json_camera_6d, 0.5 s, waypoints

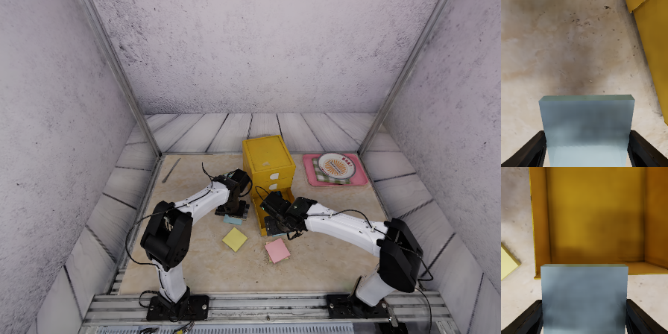R 112 223 824, -6 35 93, 98 -15 12, 74. L -69 199 894, 3 55 84, 98 16 -14, 73. Camera 884, 0 -66 -75
{"right": {"position": [0.112, 0.223, 0.824], "rotation": [-0.184, -0.923, 0.337, 0.981, -0.153, 0.116], "gripper": 0.074}, "left": {"position": [-0.069, 0.199, 0.894], "rotation": [0.206, -0.822, 0.531, 0.978, 0.156, -0.136], "gripper": 0.073}}

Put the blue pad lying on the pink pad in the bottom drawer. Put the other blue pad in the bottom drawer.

{"right": {"position": [0.121, 0.176, 0.888], "rotation": [-0.210, -0.907, 0.366, 0.976, -0.171, 0.138], "gripper": 0.050}, "left": {"position": [-0.070, 0.191, 0.883], "rotation": [0.191, -0.835, 0.516, 0.981, 0.147, -0.125], "gripper": 0.050}}
